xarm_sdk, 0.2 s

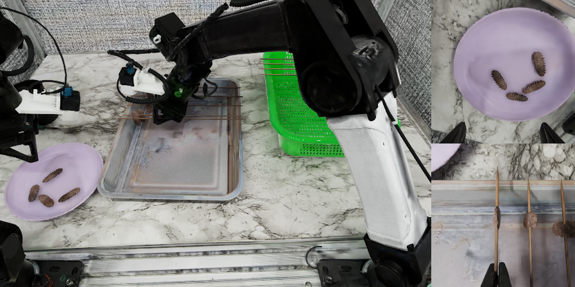R 336 106 70, 1 56 -83, 100 -5 -2, 2. L 215 321 127, 4 4 -100, -93 -37 -5, 67. Camera -124 -39 500, 66 2 -75, 0 -100 -2
right.set_servo_cartesian([335.6, 106.5, 69.8, -178.8, -33.8, 86.7])
right.set_gripper_position(16)
left.set_servo_cartesian([215.0, 320.9, 126.8, -177.3, 1.1, -68.2])
left.set_gripper_position(625)

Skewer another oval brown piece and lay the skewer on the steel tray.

right.set_servo_cartesian([333.7, 106.9, 50.1, -178.7, -32.6, 86.9])
right.set_gripper_position(0)
left.set_servo_cartesian([204.2, 320.3, 128.1, -180.9, 0.7, -69.6])
left.set_gripper_position(633)
